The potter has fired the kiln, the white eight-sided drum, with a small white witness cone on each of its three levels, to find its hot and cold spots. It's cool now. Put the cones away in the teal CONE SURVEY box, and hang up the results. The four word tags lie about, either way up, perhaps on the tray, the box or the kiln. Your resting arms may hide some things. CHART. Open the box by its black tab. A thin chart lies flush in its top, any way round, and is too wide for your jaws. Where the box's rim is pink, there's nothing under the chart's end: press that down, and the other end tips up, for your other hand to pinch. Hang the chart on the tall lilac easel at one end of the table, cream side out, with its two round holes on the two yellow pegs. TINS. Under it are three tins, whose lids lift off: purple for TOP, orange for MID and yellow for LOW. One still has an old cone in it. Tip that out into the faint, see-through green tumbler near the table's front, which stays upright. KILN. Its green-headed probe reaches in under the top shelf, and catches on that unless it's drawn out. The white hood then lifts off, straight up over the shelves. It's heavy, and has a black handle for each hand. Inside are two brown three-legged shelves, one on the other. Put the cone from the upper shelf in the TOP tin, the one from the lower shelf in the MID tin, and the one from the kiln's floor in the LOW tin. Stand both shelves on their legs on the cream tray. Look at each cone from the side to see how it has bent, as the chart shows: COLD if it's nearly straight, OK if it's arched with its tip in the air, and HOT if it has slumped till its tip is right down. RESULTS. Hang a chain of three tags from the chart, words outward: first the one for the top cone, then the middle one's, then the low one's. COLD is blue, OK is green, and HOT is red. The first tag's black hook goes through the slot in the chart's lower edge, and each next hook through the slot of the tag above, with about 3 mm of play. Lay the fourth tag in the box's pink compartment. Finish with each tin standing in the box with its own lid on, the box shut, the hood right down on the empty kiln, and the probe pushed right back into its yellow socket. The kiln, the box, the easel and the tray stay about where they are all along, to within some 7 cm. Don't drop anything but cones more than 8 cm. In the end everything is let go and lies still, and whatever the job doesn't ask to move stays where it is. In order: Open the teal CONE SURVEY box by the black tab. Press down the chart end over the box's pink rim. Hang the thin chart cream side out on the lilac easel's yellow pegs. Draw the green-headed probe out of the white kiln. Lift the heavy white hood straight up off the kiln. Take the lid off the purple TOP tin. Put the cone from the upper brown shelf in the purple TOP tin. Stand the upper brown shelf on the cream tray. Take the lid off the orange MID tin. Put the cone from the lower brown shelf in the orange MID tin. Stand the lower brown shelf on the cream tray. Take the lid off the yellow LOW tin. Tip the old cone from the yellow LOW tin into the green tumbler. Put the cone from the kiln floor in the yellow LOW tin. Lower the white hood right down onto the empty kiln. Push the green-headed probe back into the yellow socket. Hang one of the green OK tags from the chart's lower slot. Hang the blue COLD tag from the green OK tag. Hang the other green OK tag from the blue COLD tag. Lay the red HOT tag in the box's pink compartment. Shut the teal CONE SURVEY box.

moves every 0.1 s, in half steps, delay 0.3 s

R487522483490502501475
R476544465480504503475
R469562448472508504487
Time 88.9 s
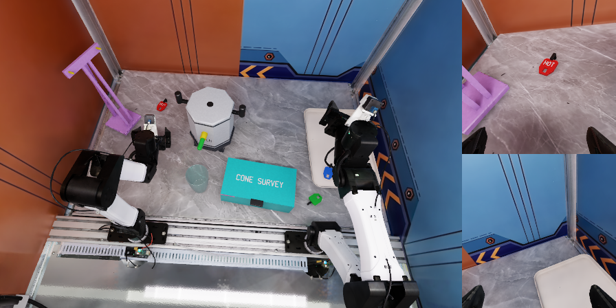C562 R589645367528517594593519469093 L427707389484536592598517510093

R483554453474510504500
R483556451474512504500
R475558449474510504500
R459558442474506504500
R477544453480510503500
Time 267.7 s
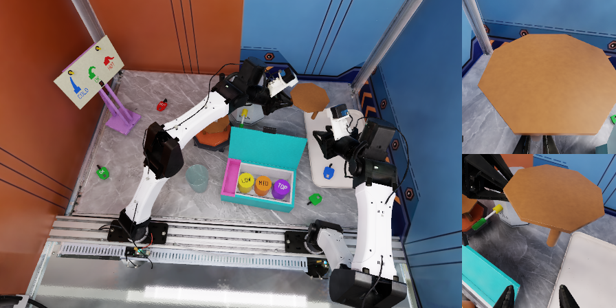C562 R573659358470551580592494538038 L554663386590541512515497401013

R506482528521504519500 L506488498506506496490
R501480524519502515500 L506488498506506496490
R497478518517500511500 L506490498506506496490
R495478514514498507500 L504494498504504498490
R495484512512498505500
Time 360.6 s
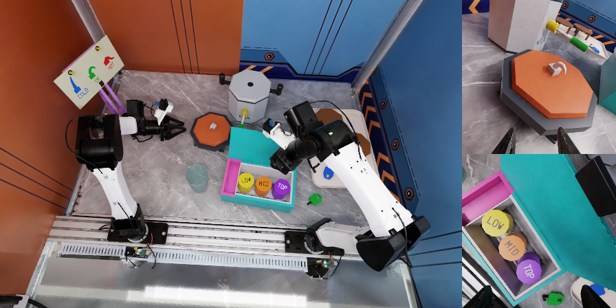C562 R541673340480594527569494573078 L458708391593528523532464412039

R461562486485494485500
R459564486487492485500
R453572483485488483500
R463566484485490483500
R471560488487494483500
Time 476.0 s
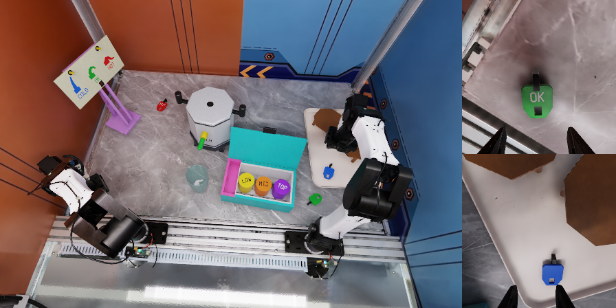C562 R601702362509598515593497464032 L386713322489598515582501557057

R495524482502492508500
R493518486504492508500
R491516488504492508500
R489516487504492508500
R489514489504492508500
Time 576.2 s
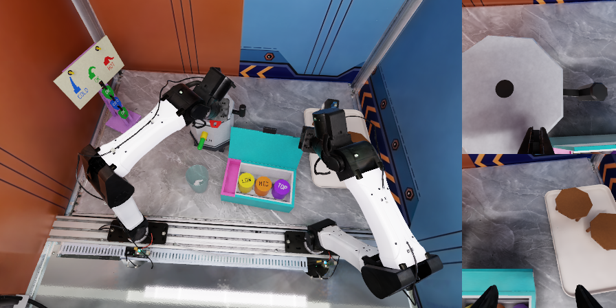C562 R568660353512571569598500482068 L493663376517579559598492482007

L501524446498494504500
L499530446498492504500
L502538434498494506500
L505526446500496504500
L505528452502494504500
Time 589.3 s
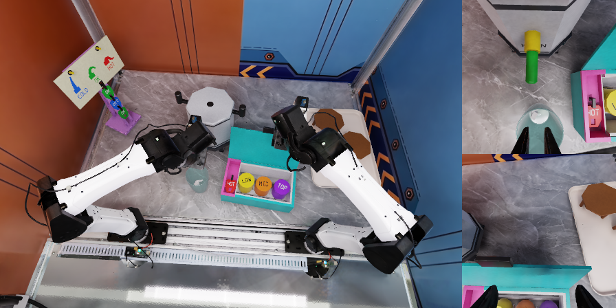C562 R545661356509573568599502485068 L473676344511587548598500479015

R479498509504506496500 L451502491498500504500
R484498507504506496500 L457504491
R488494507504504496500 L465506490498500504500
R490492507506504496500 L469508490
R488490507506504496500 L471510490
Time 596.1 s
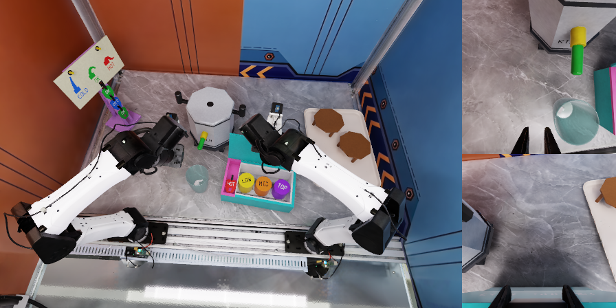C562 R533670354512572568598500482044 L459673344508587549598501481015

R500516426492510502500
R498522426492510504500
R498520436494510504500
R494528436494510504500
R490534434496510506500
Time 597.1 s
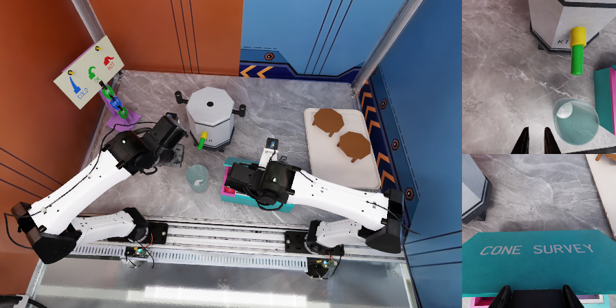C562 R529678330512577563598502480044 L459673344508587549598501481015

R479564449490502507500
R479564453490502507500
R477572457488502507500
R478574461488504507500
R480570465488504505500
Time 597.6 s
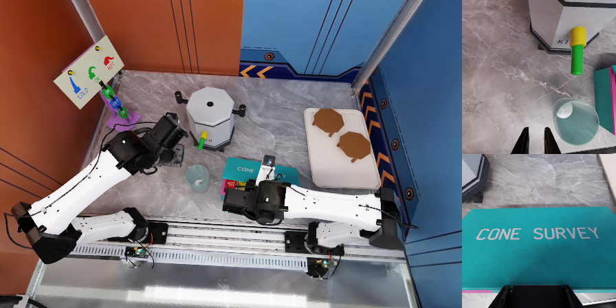C562 R527689320510578562598502482044 L459673344508587549598501481015

R482566473490504505500
R485558479490502505500
R487554483492502504500
R487548485492502502500
R489542489494502502500
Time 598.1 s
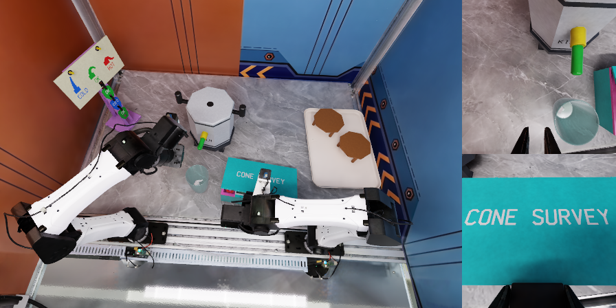C562 R526698315510580559598501482044 L459673344508587549598501481015

R491538488494502500500
R491532490
R494530492
R496530492
R498532492494502498500
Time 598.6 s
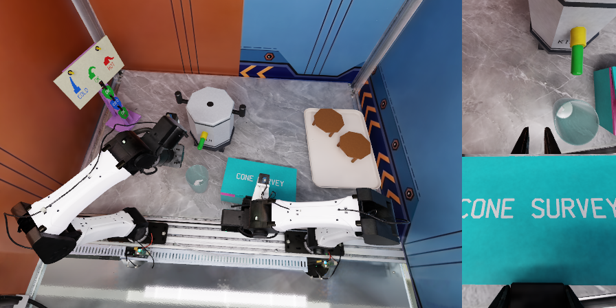C562 R526704314510581558598501482044 L459673344508587549598501481015

R498532492494502498500
R496526492
R496522492
R496518494
R496518494
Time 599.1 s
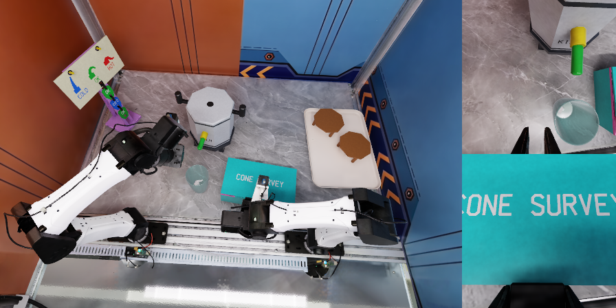C562 R526707314509581557598501482044 L459673344508587549598501481015

R496516492
R498516494
R498514494
R498510494
R498506494
R498506494
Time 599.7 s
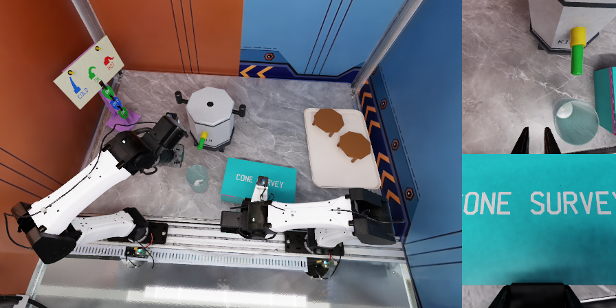C562 R526708314510581557598500482044 L459673344508587549598501481015

R498506494
R498506494
R498506494
R498506494
R498506494
R498506496
R498506496
R498506496
R498506494498500500520
R498506496498500500520
R500500500502500500512
R504492506
R506490508506500498500
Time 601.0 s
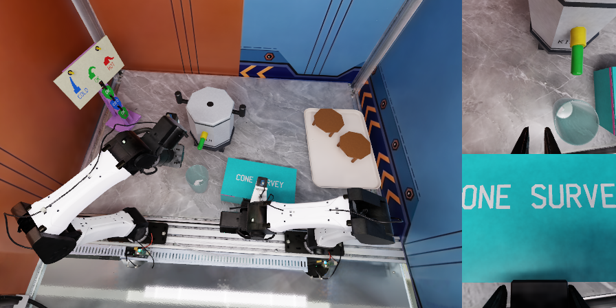C562 R525710312510584554598501481063 L459673344508587549598501481015

R506490508506498498500
R514474497506500494500
R521456485505502490500
R513432477506502494500
R499414480
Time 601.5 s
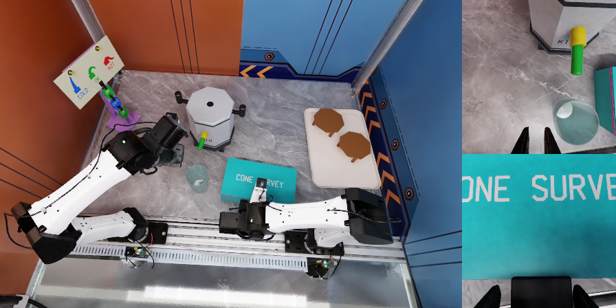C562 R526710311511584554598499481063 L459673344508587549598501481015

R491408483504502504500
R491410483504502504500
R497436488
R506460496
R510480503
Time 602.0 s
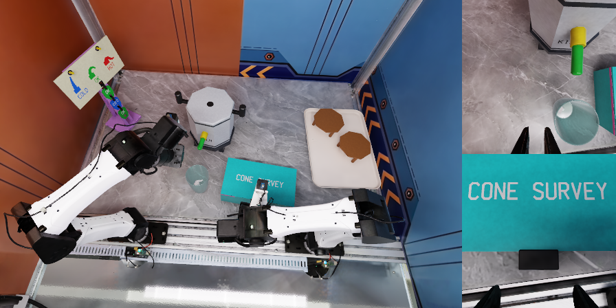C562 R524697306510583555598500482063 L459673344508587549598501481015

R506486504
R502486504
R500486504
R498488504
R496490504
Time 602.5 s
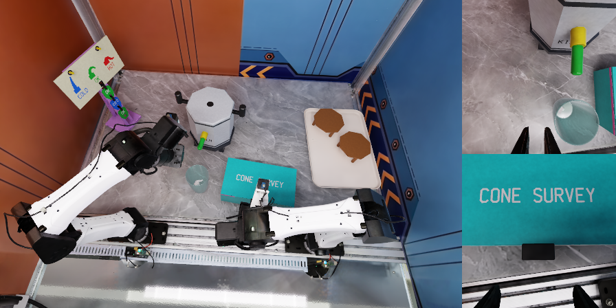C562 R524694305511583555598499481063 L459673344508587549598501482015

R498492504
R498494502
R500496502
hold
hold
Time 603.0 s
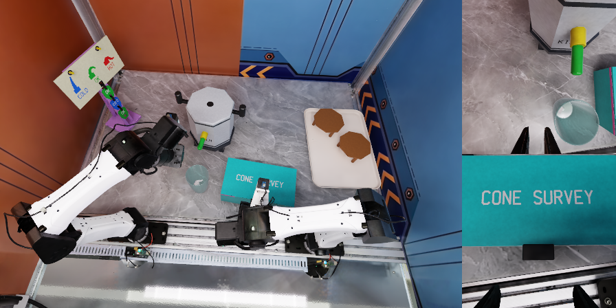C562 R524693305511583555598499481063 L459673344508587549598501482015

hold
hold
hold
hold
hold
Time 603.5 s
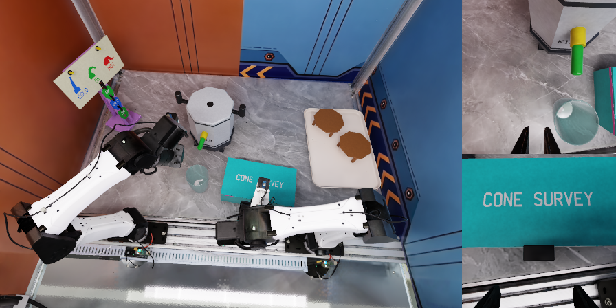C562 R524692306511582556598500481063 L459673344508587549598501482015

hold
hold
hold
hold
hold
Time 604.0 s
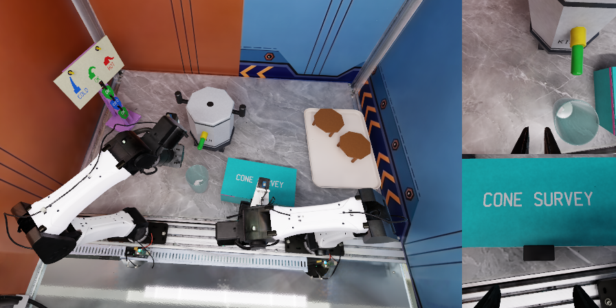C562 R524692306511582556598500481063 L459673344508587549598501482015

hold
hold
hold
hold
hold
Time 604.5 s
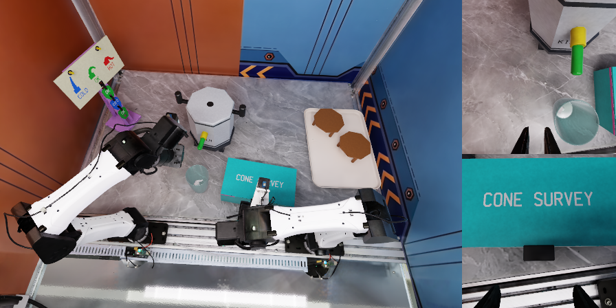C562 R524692306511582556598500481063 L459673344508587549598501482015

done
